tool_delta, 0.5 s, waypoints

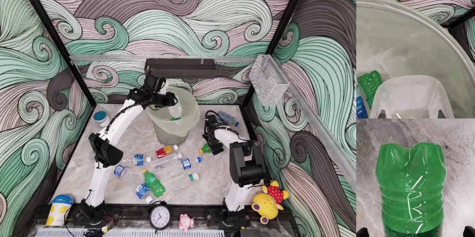R 203 824 484, 12 97 22, 42 15 -89, 91. L -28 596 619, 55 65 53, 83 -49 -27, 53. Camera 879, 0 76 64, 100 0 0

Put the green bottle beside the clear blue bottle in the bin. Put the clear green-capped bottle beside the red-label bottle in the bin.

R500497514501500499499 L467497548507492525494
